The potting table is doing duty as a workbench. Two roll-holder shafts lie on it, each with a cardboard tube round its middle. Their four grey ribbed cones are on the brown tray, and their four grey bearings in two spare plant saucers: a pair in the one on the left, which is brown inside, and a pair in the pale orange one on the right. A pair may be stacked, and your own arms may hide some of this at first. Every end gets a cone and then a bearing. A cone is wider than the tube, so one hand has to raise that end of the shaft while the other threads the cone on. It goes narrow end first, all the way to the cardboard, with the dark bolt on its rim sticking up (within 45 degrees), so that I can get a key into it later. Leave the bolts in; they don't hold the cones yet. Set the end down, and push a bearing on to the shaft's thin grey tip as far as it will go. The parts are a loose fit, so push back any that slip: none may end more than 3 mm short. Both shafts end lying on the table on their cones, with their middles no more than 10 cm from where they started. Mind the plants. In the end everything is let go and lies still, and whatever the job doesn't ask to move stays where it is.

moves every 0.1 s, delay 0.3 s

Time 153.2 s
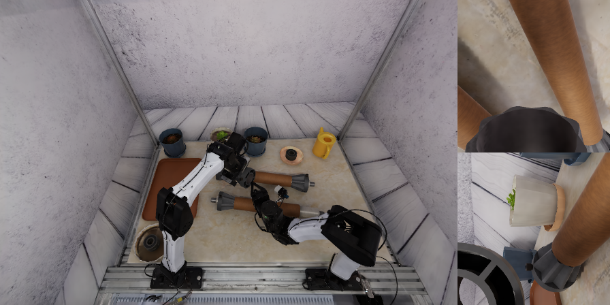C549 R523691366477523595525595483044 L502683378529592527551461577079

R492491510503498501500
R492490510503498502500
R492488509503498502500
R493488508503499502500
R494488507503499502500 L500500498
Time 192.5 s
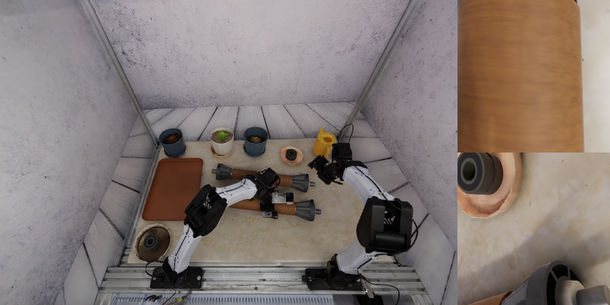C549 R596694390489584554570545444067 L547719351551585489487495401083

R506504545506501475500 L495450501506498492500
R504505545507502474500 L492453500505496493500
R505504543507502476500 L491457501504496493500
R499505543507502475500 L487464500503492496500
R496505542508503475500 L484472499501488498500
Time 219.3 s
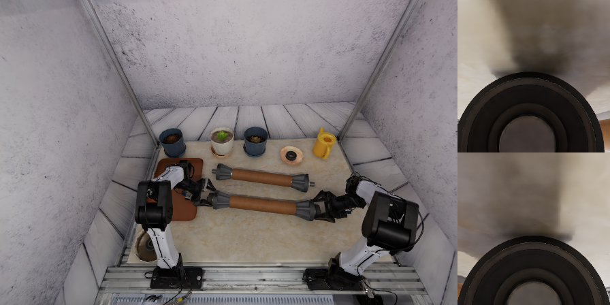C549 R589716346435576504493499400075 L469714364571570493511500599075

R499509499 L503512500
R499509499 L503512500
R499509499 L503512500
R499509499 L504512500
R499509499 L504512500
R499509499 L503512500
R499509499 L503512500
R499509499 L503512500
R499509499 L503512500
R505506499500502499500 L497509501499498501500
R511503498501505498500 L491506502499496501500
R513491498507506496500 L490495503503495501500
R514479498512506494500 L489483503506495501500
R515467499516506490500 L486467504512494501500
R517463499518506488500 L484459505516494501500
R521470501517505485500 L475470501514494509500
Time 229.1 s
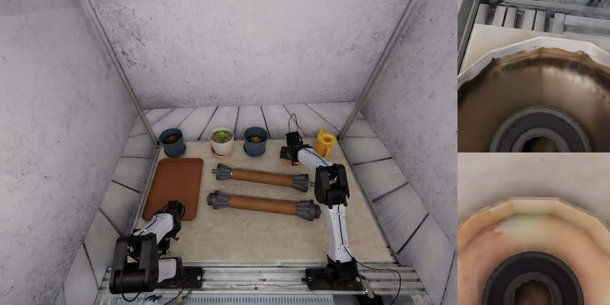C549 R581718435524578558596492472075 L403720315434574490484499599075

R503507509 L497502504
R503506508 L497500503
R503505508 L497500502
R503506508 L497500502
R503505507 L497500502
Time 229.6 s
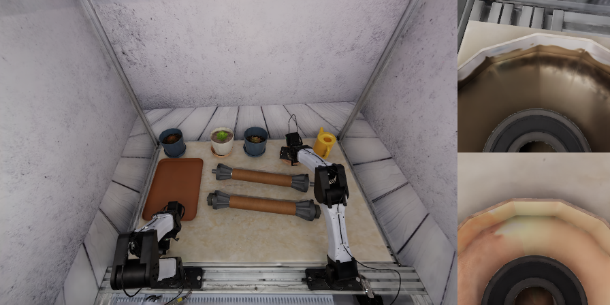C549 R581719436524577559596492472075 L402722315434574490484498599074

R502502505 L497499501
R500498503 L498499501
R499496503
R499496502
hold
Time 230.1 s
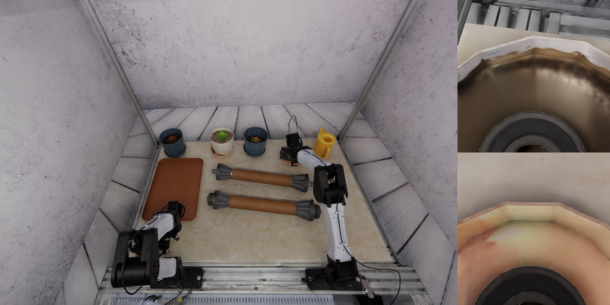C549 R582721437524577559595492471075 L402722316432573491484498599074

hold
hold
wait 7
R500501499500500500460 L501500499500500500460
R500501499500500500460 L501500500500500500460
R499501499500500500460 L501500499500500500460
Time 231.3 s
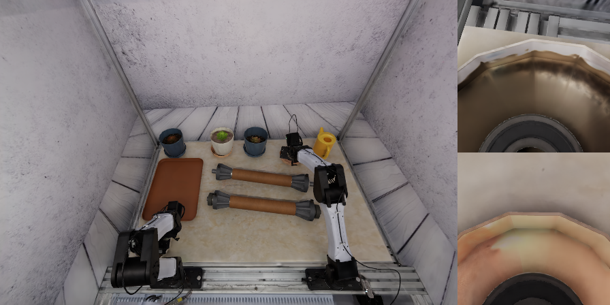C549 R582720438524576560596492471075 L401722316432572491484497599074

R499501499500499500460 L501500499500500500460
R500501499500499500460 L501500499500500500460
hold
hold
hold
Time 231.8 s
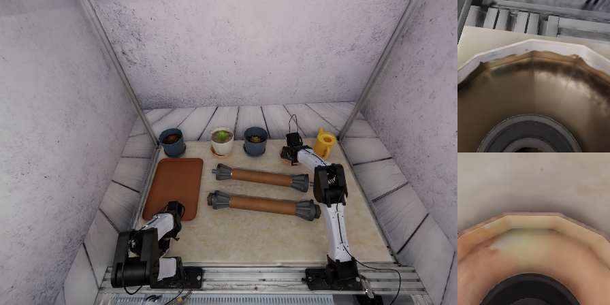C549 R582720438524576560595492471063 L401722316432572491484497599062

hold
hold
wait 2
R500494501501500500490 L499494502
R500487503502501500490 L499488504
R500472503505501500490 L499478511
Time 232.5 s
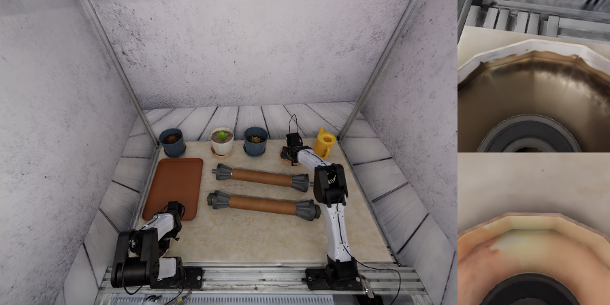C549 R582720438524576561596492472063 L401722316432572491484497599062

R500457504507501501490 L498468519
R500437502511500502490 L499457533
R500417501514500502490 L502451540503501502490
R501418504515501502490 L501463529
R501423512517502501490 L500479515
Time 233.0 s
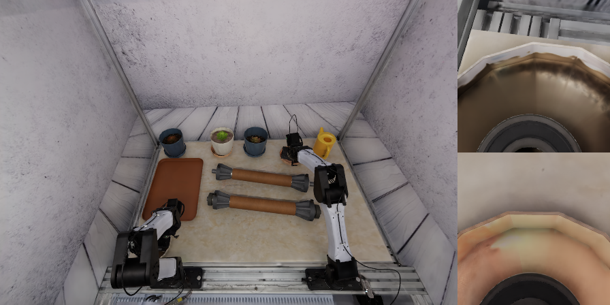C549 R582720438524576561596492472063 L402719316433574488483501599062

R507426508515504505490 L505485513498501497490
R512430499512506509490 L511482525497502492490
R512435497511506510490 L510480531500502492490
R520435492509510514490 L515482539503503488490
R524436490508512517490 L519486536500504484490
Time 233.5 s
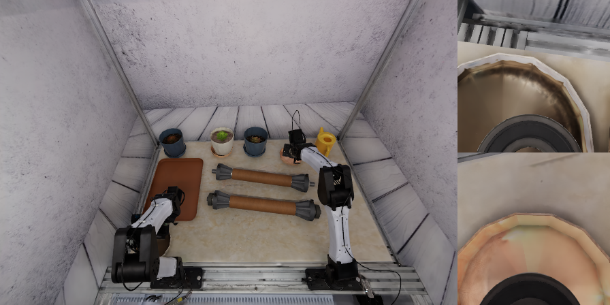C549 R581710435521576562596495473063 L404708325435575489483500599062

R520443492507511516490 L518490529498505485490
R519448488505511517490 L520490534500506483490
R517452485504512518490 L523491536500506481490
R511454488504510516490 L520492532500506484490
R511455486503511517490 L522492537502506482490
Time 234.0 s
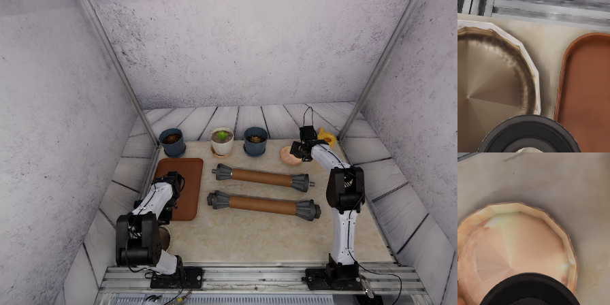C549 R589703428516581557593507464063 L409704338448585490484502599062

R511455485503512518490 L524493537502507480490
R509456489504510515490 L520493533502506483490
R510457486503511516490 L522493537504507481490
R509460484502512517490 L523494538504507479490
R506462487502511514490 L520494534504506482490
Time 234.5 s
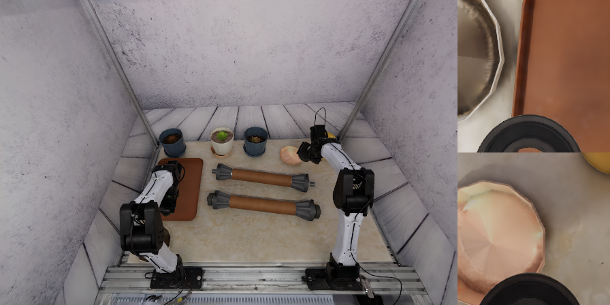C549 R595702420507588548585519452063 L417704349467594491490506599062

R507464485501512515490 L522494539505506481490
R507466483500512517490 L525494540506507479490
R505466487501510515490 L521493536506506481490
R506467484500511515490 L524494540507506479490
R505468482498512516490 L526494541507507477490
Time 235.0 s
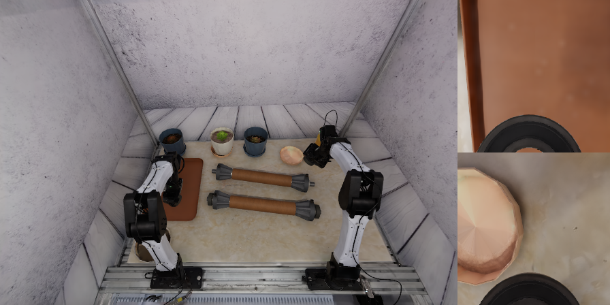C549 R599702412498592540575528439063 L425705360487599492497507600062

R501468486500510514490 L523493538507506481490
R502469484499511515490 L525494540508507479490
R502471482497512517490 L528493541509507477490
R501471485499510514490 L524492538509506479490
R502473483497511515490 L527493541510506478490
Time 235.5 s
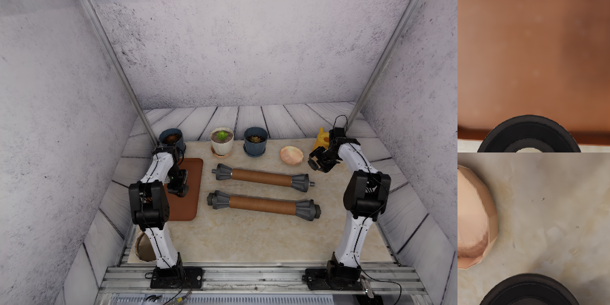C549 R603703405488594531561532427063 L432706372507600494503505600062

R501475481496512517490 L529492543510507476490
R498474485497510515490 L526491539510506478490
R499476483496511516490 L528492541511506476490
R498477483494512517490 L530492541512506474490
R496478485495510515490 L526490539512505477490
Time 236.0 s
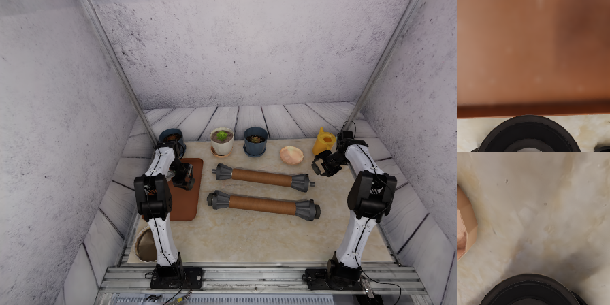C549 R606705398477594524546532417063 L439708383526596497509501600062

R497481484493511516490 L529491542513506475490
R496485483492512518490 L531491544514506474490
R495486486493510516490 L528488541514505476490
R495491484490511518490 L529491539514505475490
R495494483488512519490 L531492538514505475490
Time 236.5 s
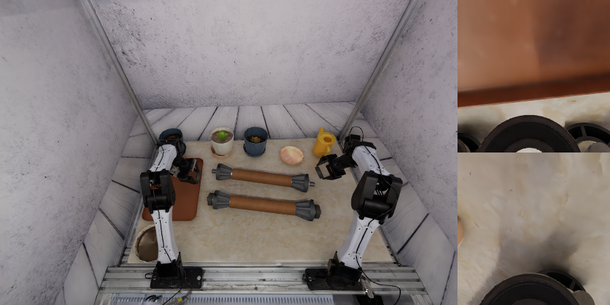C549 R608705392466592519531530410063 L447712394545589499514494599062

R494499481485514522490 L529499535513505477490
R494503480482515524490 L527506527512504481490
R492505480481515524490 L521499519511503485490
R491505480481515525490 L518490517511502487490
R489503481483515524490 L515486516511502489490
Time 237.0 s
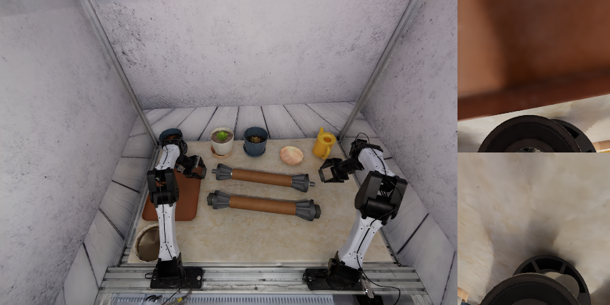C549 R610707386455588514515523404063 L453719403559580502515487598062

R488501483484514522490 L513486515510502490490
R488497487487511519490 L512486514509502490490
R488496492490508515490 L511485513509502491490
R487495494493506513490 L511486512508502491490
R487495494494505511490 L510486509506501492490
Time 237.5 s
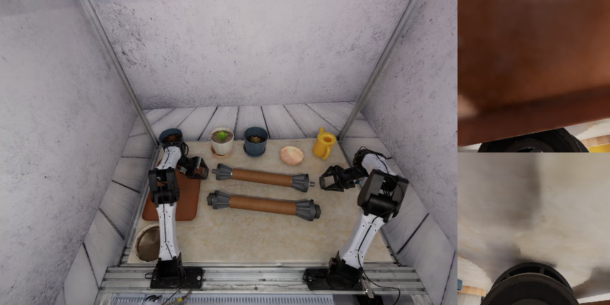C549 R610715379441580507497507400063 L455721405563577503515484598062

R488496496495505510490 L509488507504501493490
R490496498495505510490 L506490505503500495490
R490497499495505510490 L504493503502500497490
R490496499495504510490 L502498500
R490493498496504509490
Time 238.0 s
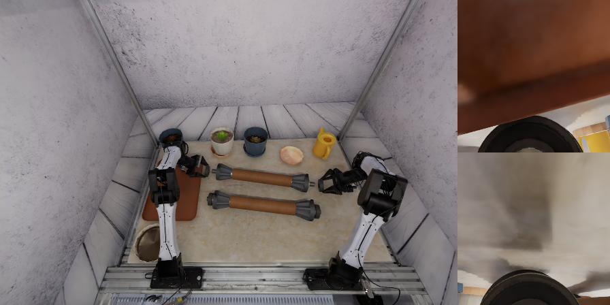C549 R609719378437578506493502400063 L457719408567574507515477596062

R490490498496504509490
R490488498496504509490
R491487498496504508490
R491487498496503508490
R491487497497503508490
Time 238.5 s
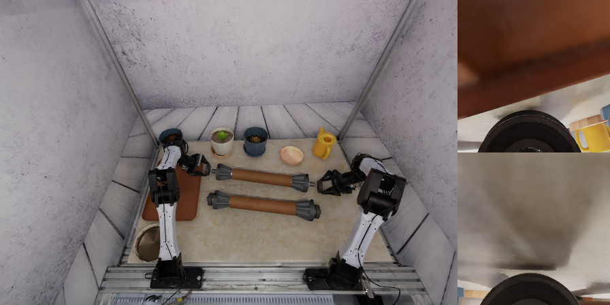C549 R608721378436577506493501400063 L458717408569572508515475596062

R493489497497502506490
R496491498498501504490
R498494499
R500496500
hold
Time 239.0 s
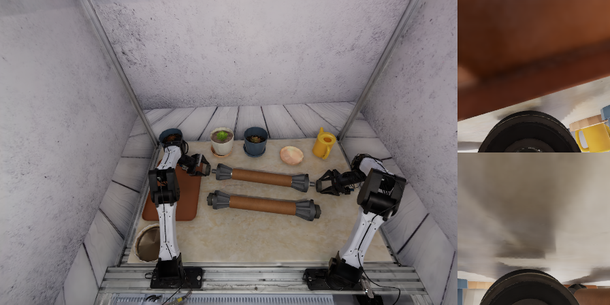C549 R606719377432573506490498401063 L458718408569572508515475596062

hold
hold
hold
R500500503 L502498499
R498499504 L505497498500499500490
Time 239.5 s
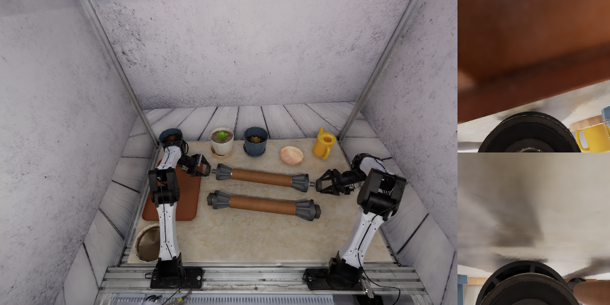C549 R605718377431572505489497401063 L458718408569572507515476596062

R498500504 L506496498
R497501503499499500490 L506492499
R495502504 L506487502504499500490
R493503503 L506486503504499500490
R490504502 L506487503504499500490
R492505501 L504488504504499500490
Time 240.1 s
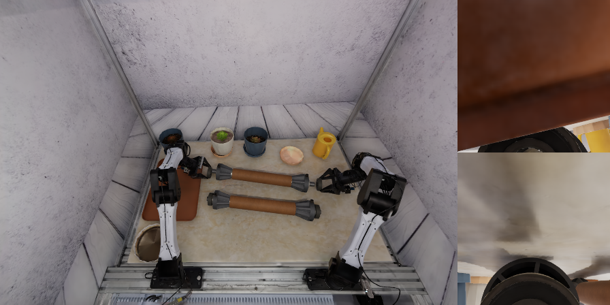C549 R606717378431572506489498401063 L460721406569572505514479597062

R494505500 L503488503504500500490
R496505500 L502488503503500500490
R497505500 L502488503503500500490
R497505500 L502488503503500500490
R497505500 L502488503503500500490
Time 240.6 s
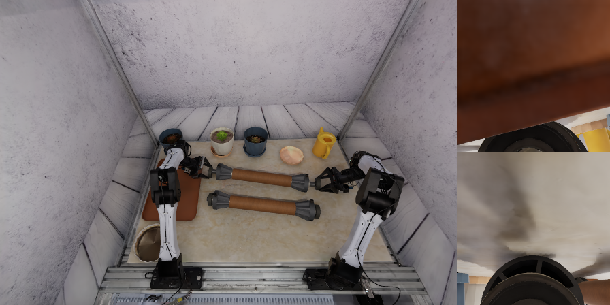C549 R604717379431572505490498401063 L461721406569572507513478597062

R497505500 L502488502503501500490
R497504499 L502490502503501500490
R498503499 L502493502
R499502499 L501497501
L498499501
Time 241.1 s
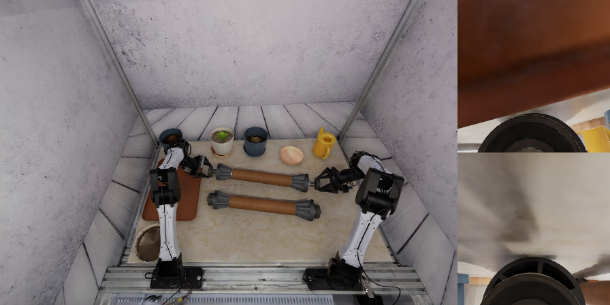C549 R604717379431572505490498401063 L461719407569572508513478597062

L497500501
L497500501
L498500501
hold
hold
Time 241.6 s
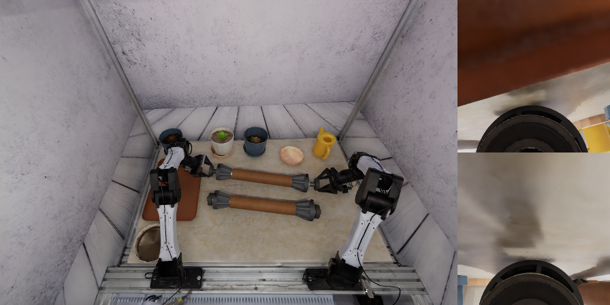C549 R603718379431572505490497401063 L463718407569572508514476596062

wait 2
R498500500500500500508 L503501500500500500508
R495500501 L506501499
R493499501 L509501499
R491498502 L511501499
R490497503 L514501497
R490497503 L517501496
R492497503502499497500 L513500497
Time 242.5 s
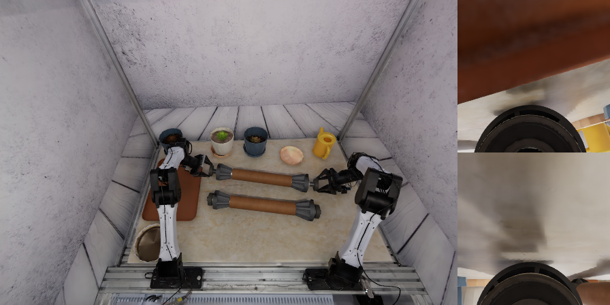C549 R602719379430572505490496401063 L463717407569572508514476596063

R494497502502499496500 L511500498
R497497502502499495500 L509499498
R498497501502499494500 L510499498
R496497502502498493500 L510499498
R495497502502498493500 L509499498
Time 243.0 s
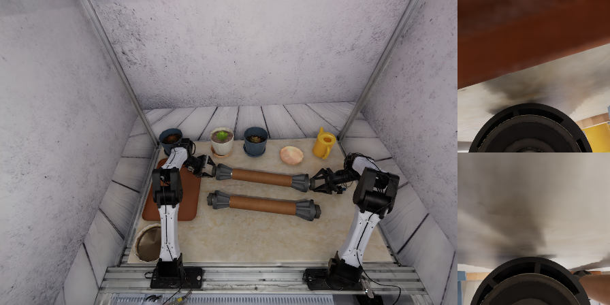C549 R598719380427568505489495401063 L467718406569572508514476596063

R497497501502498493500 L509499498
R498497501502498493500 L509499497
R498497501502498493500 L509499497
R498497501502498494500 L509499498
R498497501503498494500 L509499498
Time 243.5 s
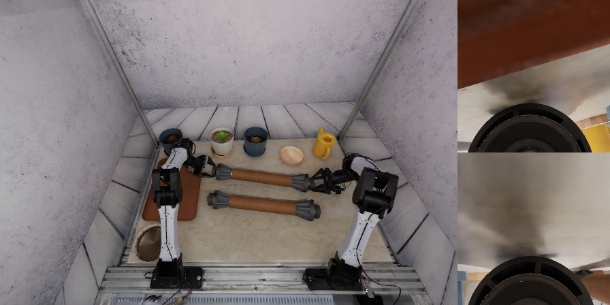C549 R596719380427568505488495401063 L467718406569572508513476596063

R498497501503497494500 L509499498
R498497501502497495500 L508500497
R498497501501498497500 L508499497
R498497501 L508499498
R499497501 L508499498
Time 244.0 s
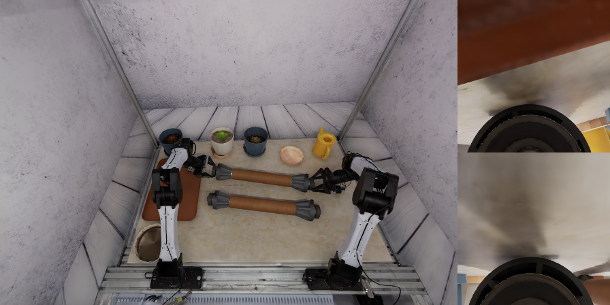C549 R596719380430571506488496401063 L467718406567573510513476596063

R499497501 L507499498
R498497501
R498497501
R499497501
R499497501
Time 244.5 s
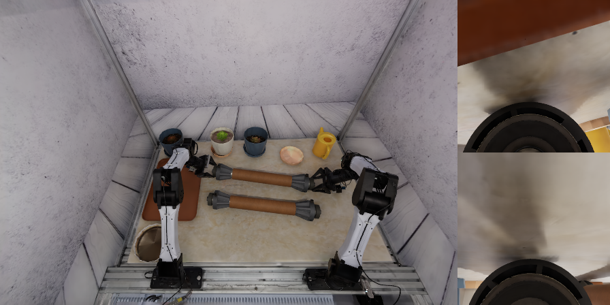C549 R597719380432573505489497401063 L468718406567574509513476596063

R499497501
R499497501501500501514 L500499499500500498514
R498497501501500501511 L500499499500500498512
R501499500501500500506 L495504500500499502507
R511503500500502498500 L487513501498497506500
R510504500500502497500 L490515500497497506500
R506505501500502497500 L494514499497497506500
R500505501500502497500 L497514499497497506500
